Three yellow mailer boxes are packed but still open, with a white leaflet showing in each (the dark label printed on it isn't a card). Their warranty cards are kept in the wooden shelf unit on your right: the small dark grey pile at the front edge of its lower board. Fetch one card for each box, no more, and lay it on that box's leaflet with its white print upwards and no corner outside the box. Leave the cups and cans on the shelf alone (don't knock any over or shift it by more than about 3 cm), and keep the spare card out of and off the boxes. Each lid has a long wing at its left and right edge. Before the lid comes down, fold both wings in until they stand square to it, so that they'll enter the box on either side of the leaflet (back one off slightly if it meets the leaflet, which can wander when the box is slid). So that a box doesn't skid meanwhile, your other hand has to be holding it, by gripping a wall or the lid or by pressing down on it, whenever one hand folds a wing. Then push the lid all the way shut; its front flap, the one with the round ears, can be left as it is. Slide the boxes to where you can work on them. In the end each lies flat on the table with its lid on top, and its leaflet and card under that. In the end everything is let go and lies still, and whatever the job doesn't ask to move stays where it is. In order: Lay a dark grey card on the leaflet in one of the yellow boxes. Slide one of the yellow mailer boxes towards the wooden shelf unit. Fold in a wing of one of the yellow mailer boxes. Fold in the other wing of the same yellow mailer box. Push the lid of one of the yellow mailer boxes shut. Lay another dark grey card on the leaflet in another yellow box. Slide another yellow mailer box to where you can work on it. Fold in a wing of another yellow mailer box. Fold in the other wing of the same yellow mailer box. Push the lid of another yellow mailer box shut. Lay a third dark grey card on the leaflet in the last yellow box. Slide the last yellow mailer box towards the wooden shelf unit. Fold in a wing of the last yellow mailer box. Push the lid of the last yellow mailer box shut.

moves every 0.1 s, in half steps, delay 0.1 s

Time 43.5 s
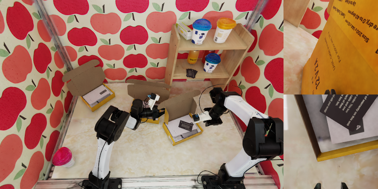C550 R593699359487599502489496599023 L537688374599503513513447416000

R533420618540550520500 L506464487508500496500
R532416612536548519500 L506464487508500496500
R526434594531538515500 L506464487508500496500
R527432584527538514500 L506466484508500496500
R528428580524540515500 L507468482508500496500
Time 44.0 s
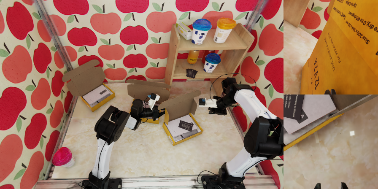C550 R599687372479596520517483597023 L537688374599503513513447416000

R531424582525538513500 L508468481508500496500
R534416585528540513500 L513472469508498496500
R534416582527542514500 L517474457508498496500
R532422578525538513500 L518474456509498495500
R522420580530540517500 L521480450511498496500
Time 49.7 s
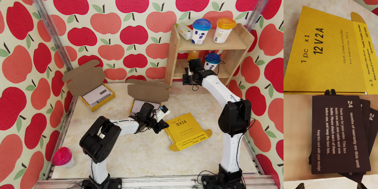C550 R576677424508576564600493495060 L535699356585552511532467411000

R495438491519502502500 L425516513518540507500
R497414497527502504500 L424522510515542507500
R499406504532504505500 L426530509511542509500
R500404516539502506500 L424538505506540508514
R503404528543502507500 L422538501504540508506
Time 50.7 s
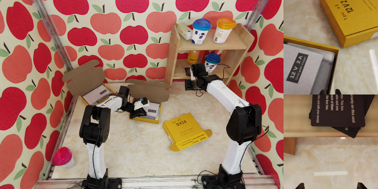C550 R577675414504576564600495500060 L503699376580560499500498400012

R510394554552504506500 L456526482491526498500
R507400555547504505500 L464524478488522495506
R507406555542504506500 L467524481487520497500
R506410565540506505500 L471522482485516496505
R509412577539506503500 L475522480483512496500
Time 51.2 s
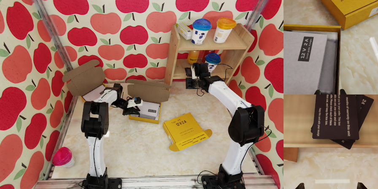C550 R577672416501572570600497502060 L494701380578562493487506401021

R506414593539506503500 L481522476483510496500
R508432600534506502500 L483522476481508498500
R509446580529508503500 L490522474481504498500
R510450573527508502500 L491524477480504496505
R510444570527506502500 L491524477478502498505
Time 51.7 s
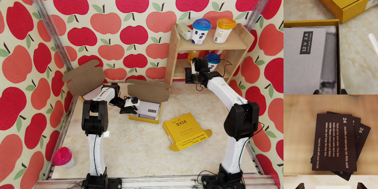C550 R577669425501569572600497502060 L491701381578562490481508402024

R509438574530506501500 L488524480478502498500
R509440567530506501500 L492524478478500498500
R510444560529508503500 L493522476480500499505
R510446563529508503500 L496522476480500499505
R509446567532508503500 L495522478478500498500
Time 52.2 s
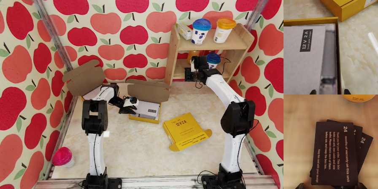C550 R577669428500570572600497502060 L489701382577562489479509403030

R510446573532508503500 L495524478478500498500
R512448574534508502500 L494524479477500499500
R510448576536508504500 L495524478477500499500
R511450569534510502500 L496524476477498499500
R510450563532510503500 L498522475477498499500
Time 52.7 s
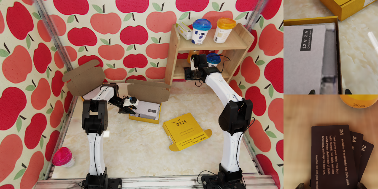C550 R577668431500570572600497503060 L489701382577562489478509403031

R511452559532508503500 L498524475477498499500
R511452553530508504500 L498522477480498499500
R512452551529508503500 L498516483486498499500
R513452550529508503500 L499506489491498498500
R513452550529510503500 L501500493
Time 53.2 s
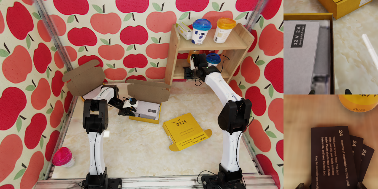C550 R577668433500569572600497502060 L488704380577562484479501402031

R510454544529508503500 L503498497
R507456539527508502500 L503498500
R505458532524506502500 L503496500
R501462524519504502500 L504496501
R497472516513502503500 L504496501
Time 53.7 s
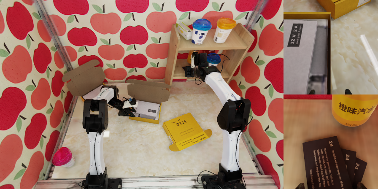C550 R579666437502563577600497499060 L488705379577561483479500402031

R497480510509500502500 L503496503
R498488506 L503496503
R499494502
hold
hold
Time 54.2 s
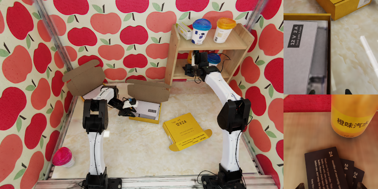C550 R579663439502559581600498499060 L488704379578561483479499402031

hold
R498500499 L503504503
R497502500500496500500 L505508504
R496504502500488500500 L509516502
R495508503500482500500 L513524500
R495512506498478499500 L516530500
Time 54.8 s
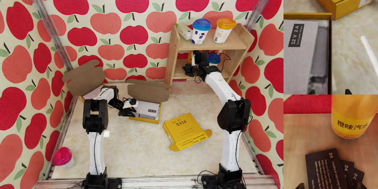C550 R579662439501559581600499500060 L488705379578561484480499402031

R493516505498476499500 L517528501
R487516503497478497500 L513520506
R485520503496476499500 L511520506
R483522504496474499500 L510522503
R485520506498474499500 L511526499
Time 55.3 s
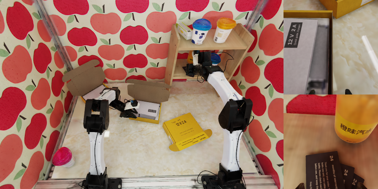C550 R579662441493559581600499509060 L490708379578561485480500402031

R488512505498476499500 L513528497
R487506503500480500505 L512526502
R486506501500484500505 L509524502
R487508497498488499500 L506518502
R488506498498490499500 L506514499
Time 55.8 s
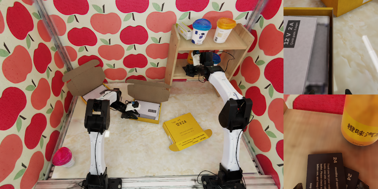C550 R579664442486559580598500517064 L492711379578561485480500402031

R491508498498492499500 L504512501
R493508499498494499500 L506512499
R496506499 L506512499
R498506499 L504512498
L504510498
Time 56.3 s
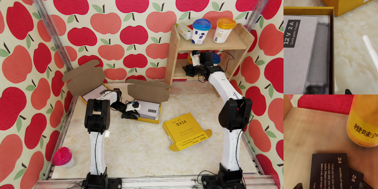C550 R578664442483559579598499521064 L492712379578561485480501402031

L501506498
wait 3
R500506500
R499508504
R498514506
R498518509
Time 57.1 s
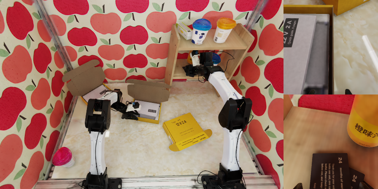C550 R577665442483559579598499522064 L492713379578561484480500402031

R496512507
R496508507
R498508506
R496508505
R497512503
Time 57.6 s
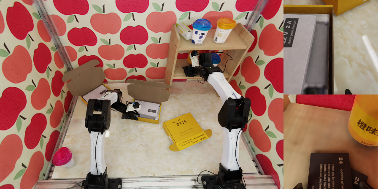C550 R577667442483560578598499522064 L492713379578561484480500402031

R499510502
R499508502
R497508500
R497508500
R497508500
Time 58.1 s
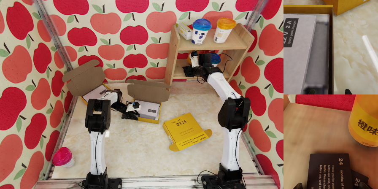C550 R577668443483559579598499522064 L492713379578561484480500402031

R497508500
R498506499
R498506499
R500506497
R500506497
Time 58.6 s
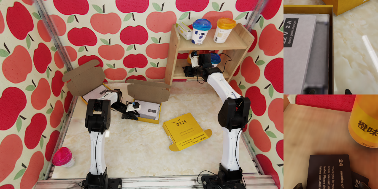C550 R577668443483559579598499522064 L492713379578561484480500402031

R503506497
R501506496
R501506496
R499502494 L500500500500500500489
R499500494 L500500500500500500489
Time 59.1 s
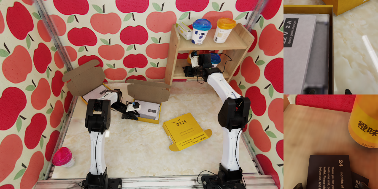C550 R577668443483558579598499522064 L492713379578561484480500402029

R499500494497500500484 L500500500500500500474
R499500494497500500484 L500500500500500500479
R498500493497498500490 L499500502500500500493
R495500493
R495502493
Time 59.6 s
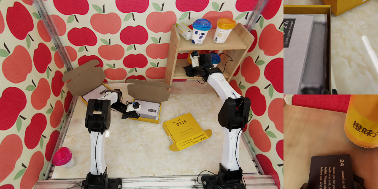C550 R578668444484558580598498520051 L493713378578560484480500402003

R495500493
R495500493
R495500493
R496494492
R496486492
R496486492
R498482490
R498476490
R499472489
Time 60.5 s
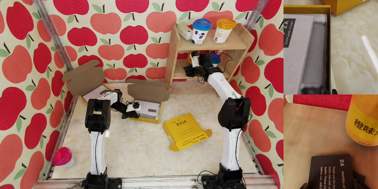C550 R578668443484559579598499521051 L493713378578560484480500402003

R500470487
R500468487
R500468487
R502468488
R502468491
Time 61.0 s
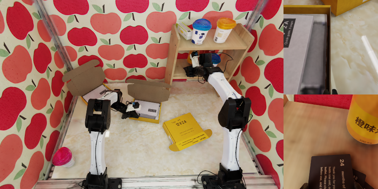C550 R578668442483560578598499521051 L493712378578560484480500402003

R502468491
R502466491
R502466491
R502468494
R502468501507502501500
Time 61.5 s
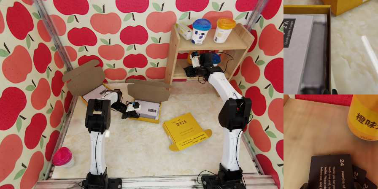C550 R578668441483562577598500522051 L493712378578560484480500402003

R502470507510502500500
R500470510510502500500
R501472511510502500500
R501476511510502500500
R501486508507502501500
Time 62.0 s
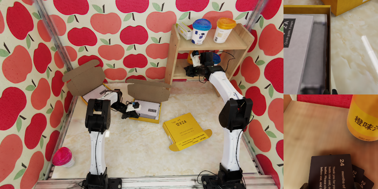C550 R578665440483561577598500522051 L493712378578560484480500402003

R501494506
hold
hold
R500506500
R501506498
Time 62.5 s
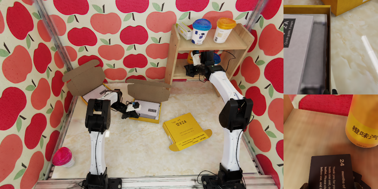C550 R578663441483559579598499522051 L493712378578560484480500402003

R500508497
R500508497
R500508497
R498508499
R500506500
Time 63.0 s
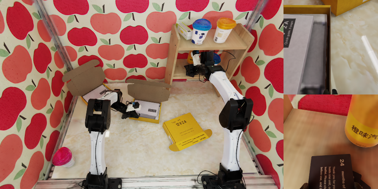C550 R578663441483559579598499521051 L493712378578560484480500402003

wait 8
R503502490 L504482498501500496498
R504502480 L508466499502500491498
R511500455 L511448493504500485498
R515488437 L512432489507500482498
R518476424 L508434481507500482498
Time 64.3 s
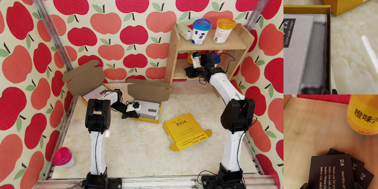C550 R579667436484562577598500521051 L493712378578560484480500402003

R518468424510498500500 L506434471507498482498
R510468425509496502500 L502436460505498481498
R503474427506496502500 L498436455507496482498
R493480427503492503500 L494438454507496482498
R484482425500490503500 L492440450507494482498
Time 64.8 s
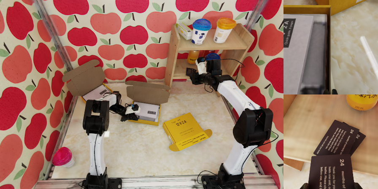C550 R580662419483561578598500521051 L491712373578560484481499402003

R478486423499490504500 L494442451508494484498
R471490419497488503500 L495444449510494482498
R465500414495486503500 L497446451510494482498
R466506412492486504500 L498446452511494483498
R467514411491486505500 L500446453511494483498
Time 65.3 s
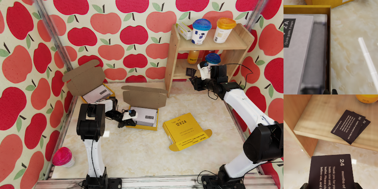C550 R578657405479559578597500525051 L488712363579560487485498401003

R467518411491486505500 L501448454511494483498
R463522410491486505500 L502450453511496483498
R461524411489486504500 L503452456513496485498
R460528413489486504500 L504452454514496483498
R463532415489486504500 L505454453514494483498
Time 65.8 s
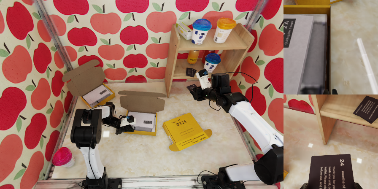C550 R571656387472560575594503533051 L486711353579560489489497401003

R462538417489486504500 L505456453513494485498
R462538417490486502500 L507458454513494485498
R460540420492486504500 L510458456513496485498
R461542421492486504500 L511460455513496485498
R462546427493488502500 L512462453511496483498
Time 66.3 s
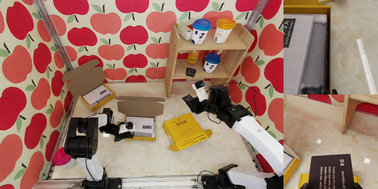C550 R562660368462560570590506544051 L485710343579560494493498400003

R462546430494488501500 L512464450511496483498
R461548434494488501500 L515464450511496483498
R460546439496490502500 L517464451511496483498
R458546444499490502500 L518466453513496485498
R455548448499490502500 L519466451511496483498
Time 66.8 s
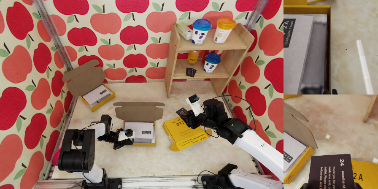C550 R553667352453562563584509554051 L485710333579561498498499400003

R454548452502490501500 L521468450511498483498
R453548456502490501500 L525470448510498485498
R451548459503488503500 L526472449510500485498
R450548464503488503500 L525472451510500485498
R446548468505488504500 L523474457510500485498
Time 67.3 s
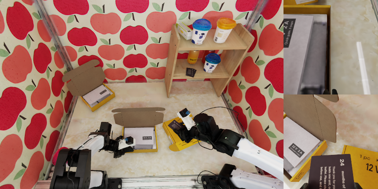C550 R543677339445562556576509564051 L486709322580560502502500400003

R442548470506488502500 L522476461510500488498
R437552476506486502500 L520478470510500488498
R436554481506486502500 L518480476510502488498
R432552488507484504500 L510492485508500491498
R428548490507482504500 L506502489507500495498
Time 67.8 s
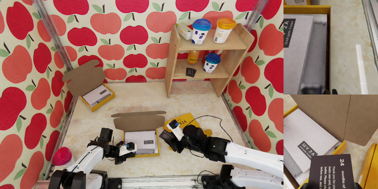C550 R532686332439562550568508573051 L488708316581559504505500400003

R422544498510480503500 L504506495507502498498
R419542501510478503500 L503506500508502499498
R421536508512476502500 L503504503511502499498
R424526510512476505500 L502504501510502498498
R431510511512478505500 L503502500510504498498
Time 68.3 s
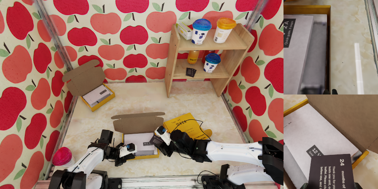C550 R519700331436563543559505581051 L488711315579561504508496400003

R435496514512478507500 L503502500510504498498
R443494513511480506500 L501504498508504499498
R451500512509482505500 L501504496508504499498
R463506511506486502500 L499504494506502499498
R470506509504488501500 L498506493506502499498
